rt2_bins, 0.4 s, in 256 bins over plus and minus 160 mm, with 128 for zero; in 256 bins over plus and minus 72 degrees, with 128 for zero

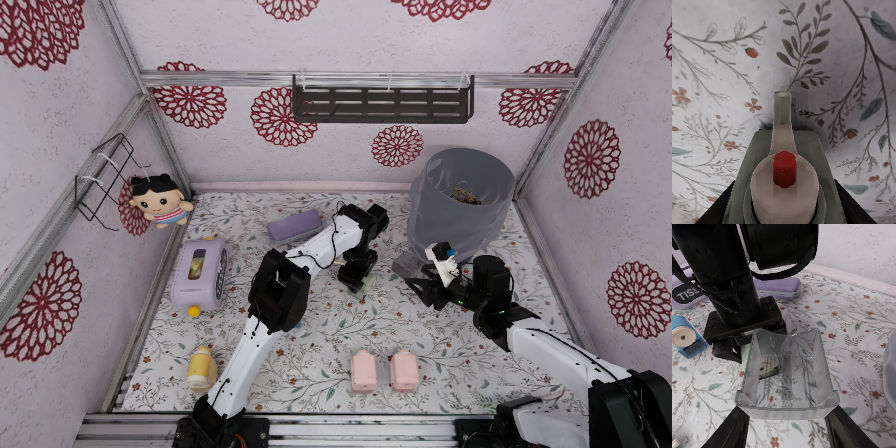R 315 -136 157, 62 69 -39, 70 -70 -12, 55. L 363 -1 53, -4 -8 -100, 88 -48 0, 57. Camera -131 59 879, 65 0 -76, 0 -100 0

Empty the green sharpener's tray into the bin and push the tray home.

0 120 138 84 123 123 130 111 128 128 128 128 128 128 124
